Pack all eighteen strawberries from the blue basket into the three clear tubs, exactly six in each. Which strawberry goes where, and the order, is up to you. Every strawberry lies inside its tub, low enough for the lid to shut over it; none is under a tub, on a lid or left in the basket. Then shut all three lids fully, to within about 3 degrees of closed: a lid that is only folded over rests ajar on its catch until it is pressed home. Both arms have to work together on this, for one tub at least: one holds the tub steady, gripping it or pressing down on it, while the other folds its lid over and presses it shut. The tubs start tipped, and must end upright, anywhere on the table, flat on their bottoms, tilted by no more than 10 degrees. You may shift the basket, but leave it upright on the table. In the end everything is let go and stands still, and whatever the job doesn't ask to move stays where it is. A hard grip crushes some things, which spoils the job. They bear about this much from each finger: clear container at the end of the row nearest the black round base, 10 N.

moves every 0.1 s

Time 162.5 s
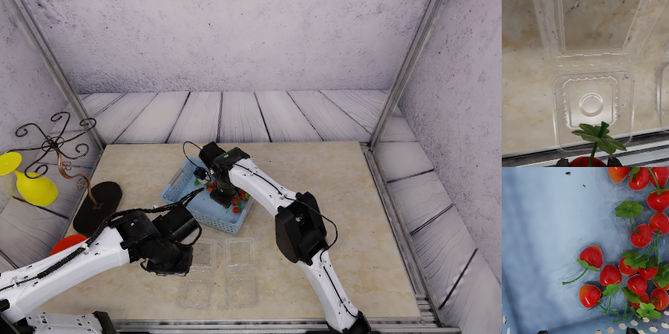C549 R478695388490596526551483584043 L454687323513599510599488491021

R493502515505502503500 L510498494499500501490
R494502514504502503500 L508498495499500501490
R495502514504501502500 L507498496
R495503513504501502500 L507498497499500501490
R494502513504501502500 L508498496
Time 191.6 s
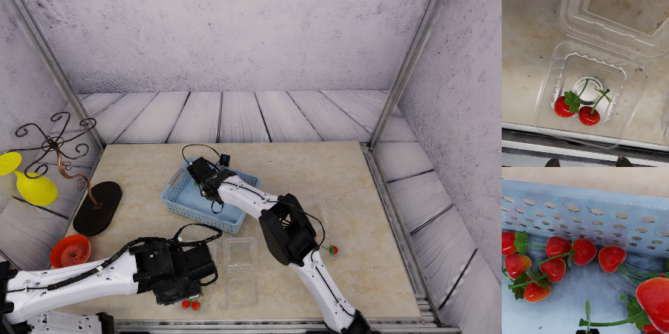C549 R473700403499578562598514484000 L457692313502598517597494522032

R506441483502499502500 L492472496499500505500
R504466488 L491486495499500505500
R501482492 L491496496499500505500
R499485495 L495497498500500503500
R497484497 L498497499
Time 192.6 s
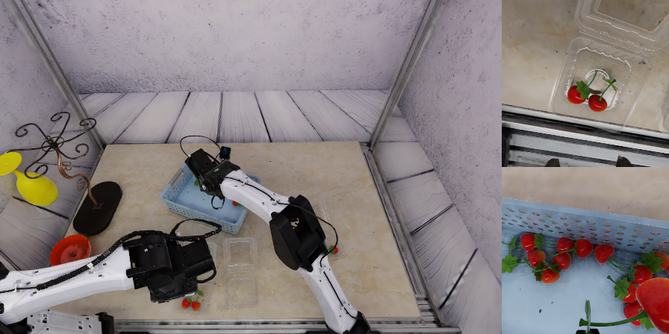C549 R474689399498578563598515485000 L455686311498599516598498522032

R500496502
R500500502
R500500502
R500500502
hold
hold
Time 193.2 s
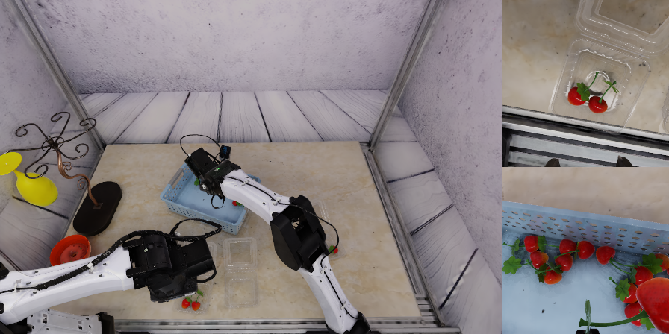C549 R474688399498578563598515485000 L455686312498599517598498522032

hold
hold
hold
R512501494498498498500 L504499511500499500500
R524501488495495497500 L507498521500497499500
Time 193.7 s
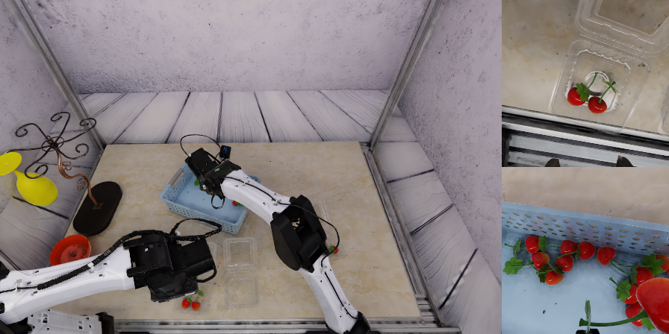C549 R475689398498578563598515485000 L455686313498599517597498523032

R533501481492492495500 L511497530500493498500
R537499481491490495500 L513497534501490496500
R535500480490488495500 L514497534501489495500
R533506477488487495500 L515498534501488494500
R532509474487486495500 L515498534501488494500
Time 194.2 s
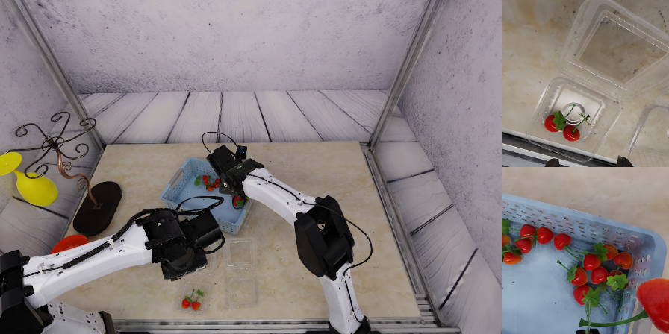C549 R490685393497582557599509492000 L459685326498598518593495538032

R533511472485486495500 L516499534501488494500
R534511471485486495500 L516500534501488493500
R534510471485486496500 L516500534501488493500
R534511469485486496500 L516500534501489493500
R534511469485487497500 L517500534501489493500
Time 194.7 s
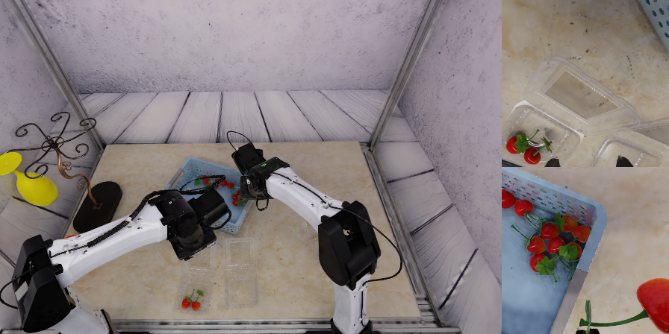C549 R504684385495588546600504502000 L464684340499598520585490551032

R533511468485487498500 L517501534501490493500
R533511468484488499500 L516501534501490493500
R533511468484488500500 L516501534501490493500
R533510467485489501500 L516502534501490492500
R533511466485490502500 L516503534501491492500
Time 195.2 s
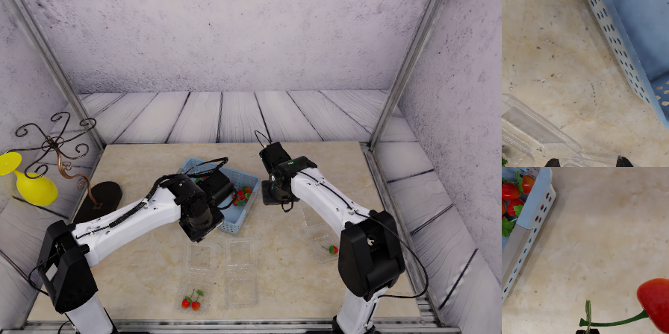C549 R520684378492593536599504510000 L468684353502597523577484562032

R531510465485490503500 L516504534501491493500
R530510466485491504500 L516504535501492493500
R530510466486491505500 L516505535502492493500
R529510465486492506500 L515507535501492493500
R529510465486493507500 L515508535501492493500
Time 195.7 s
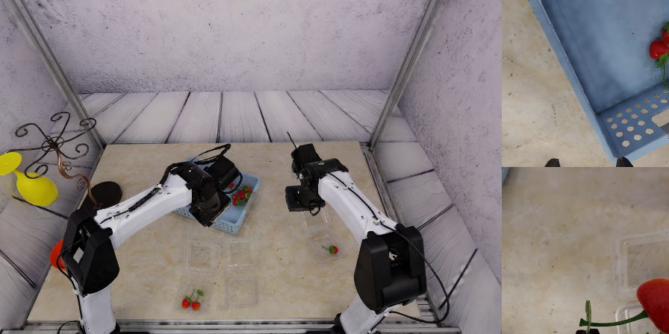C549 R535684371488596527599508513000 L473686366504597526569479569032

R527509465487494508500 L516509536501492493500
R527509465488495509500 L515511535502493493500
R526508464489496510500 L515513534502493493500
R525507465490497511500 L514515534502493492500
R521507467491498512500 L514515533501494493500
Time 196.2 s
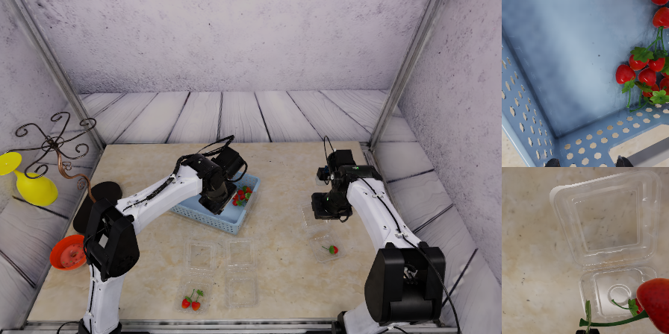C549 R551684362483596521598516509000 L477690379506596529561474575032

R515507470491498512500 L513515529501495493500
R509507473492497511500 L512513525501496494500
R500507478493496510500 L509510516501498495500
R498507480494497509500 L508508514500499495500
R498506481494498509500 L507508513500499496500
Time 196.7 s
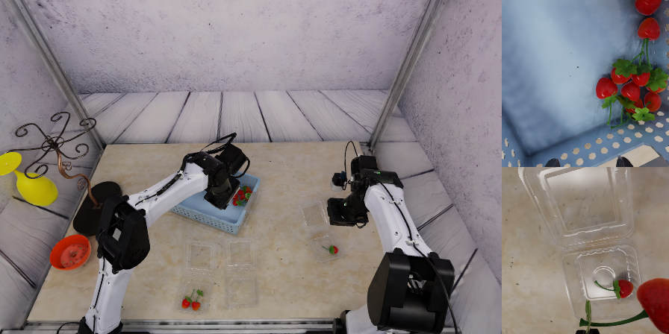C549 R558684358478595520597521506000 L480693385508595530557471577032

R499506482494499509500 L506510514500499496500
R499506483494499508500 L506511513
R497506483494498508500 L505511512
R496506483495498508500 L506509512
R496506483495499508500 L506509512
